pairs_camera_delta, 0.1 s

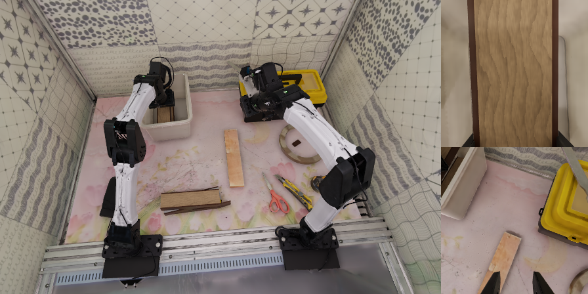R 92 -152 851, -31 -12 94, 89 -38 24, 31. L -251 -191 1069, -6 10 99, 99 -12 7, 60. Camera 920, 0 -52 -85

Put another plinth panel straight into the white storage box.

R: position x=+0 y=+0 z=+0 grip=+1 | L: position x=-3 y=+21 z=+33 rotation rx=-2.9 ry=+0.0 rz=-0.6 grip=-41
